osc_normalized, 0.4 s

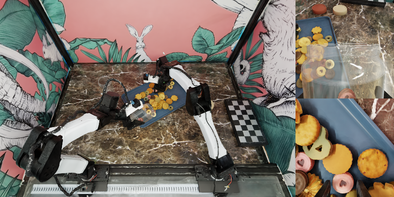R 492 -34 22, 6 38 -92, 98 -21 -2, 37. L 249 58 128, 21 -82 -53, -96 -26 2, 82. Camera -139 8 871, 55 1 -83, 0 -100 -2

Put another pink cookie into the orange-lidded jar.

[0.011, -0.009, -0.017, 0.000, 0.000, 0.000, 0.22, 0.000, 0.000, 0.000, 0.000, 0.000, 0.000, 0.12]
